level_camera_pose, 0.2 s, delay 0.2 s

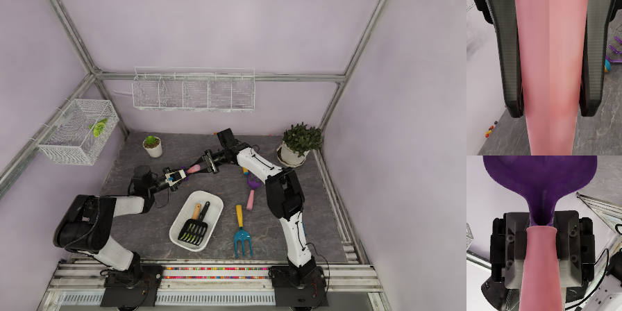R -146 684 478, -92 31 -25, 39 57 -73, 27. L -183 724 488, 81 14 57, 40 57 -71, 18. Camera 889, 1 78 63, 100 -2 0
R463671370408531475539557427027 L454681372581514557540557429018

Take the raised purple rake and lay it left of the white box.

R463671370408531476539558428052 L455680372582513556539559429000
